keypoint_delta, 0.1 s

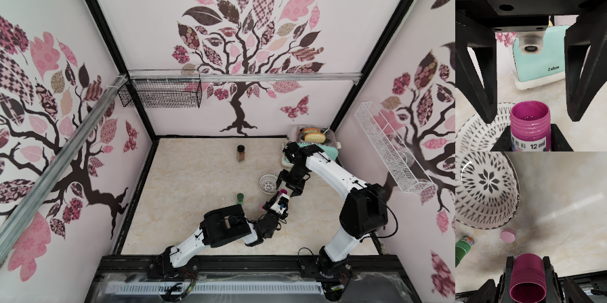R 245 747 399, -21 97 -12, 86 13 -49, 64. L 235 780 392, 50 -3 87, 86 16 -49, 33. Camera 885, -1 76 65, 100 2 0

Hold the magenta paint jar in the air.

R504479502495500499504501497 L500500500488498507512502493
